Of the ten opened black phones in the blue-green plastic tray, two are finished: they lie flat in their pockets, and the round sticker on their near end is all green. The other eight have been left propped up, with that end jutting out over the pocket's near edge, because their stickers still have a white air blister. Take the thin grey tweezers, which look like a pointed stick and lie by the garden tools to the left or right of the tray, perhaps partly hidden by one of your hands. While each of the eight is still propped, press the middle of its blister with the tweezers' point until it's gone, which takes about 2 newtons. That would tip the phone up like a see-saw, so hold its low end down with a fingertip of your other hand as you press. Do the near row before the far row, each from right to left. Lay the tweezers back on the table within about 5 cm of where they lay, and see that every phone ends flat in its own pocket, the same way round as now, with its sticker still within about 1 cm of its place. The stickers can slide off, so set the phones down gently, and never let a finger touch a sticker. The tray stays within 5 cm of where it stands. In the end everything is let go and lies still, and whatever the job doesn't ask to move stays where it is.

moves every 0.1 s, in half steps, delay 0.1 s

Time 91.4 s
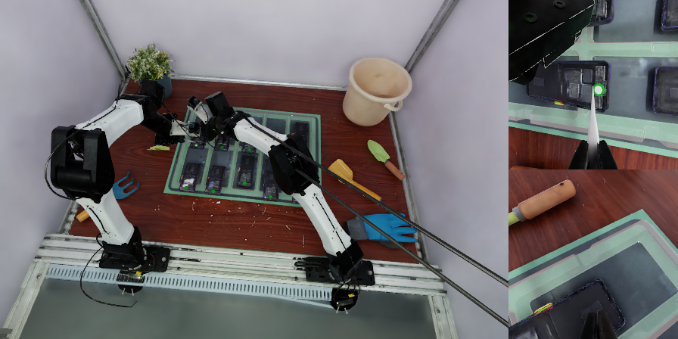C562 R452706413445569547560493580000 L438698390534592520493523403008

R502542494494498496500 L495530492490500503493
R502542494494498496500 L495530492490500503493
R502542494494500496500 L495524492492500503493
R502538496496500496500 L496518494494500502493
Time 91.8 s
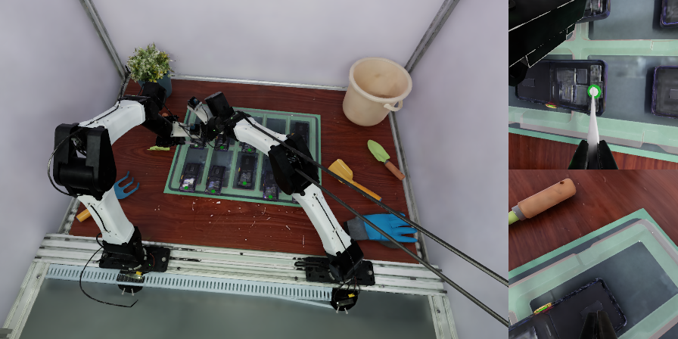C562 R452707412445569547560494580000 L438701390534593517493521402008

R500526496 L496478498506500502493
R500512498 L496440502518500499493
R500508498 L496434500520500498493
R500506498 L496436500518500499493
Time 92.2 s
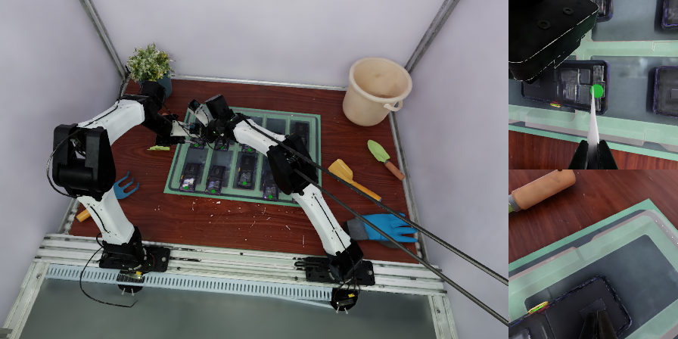C562 R452710412445570546560494580000 L438698391534592520493524403008

R498476500502500502500 L496470496508500501493
R496444502506500506500 L496502494
R496440502506500506500 L495514492494500502493
R496436502506500506500 L495520492492500503493
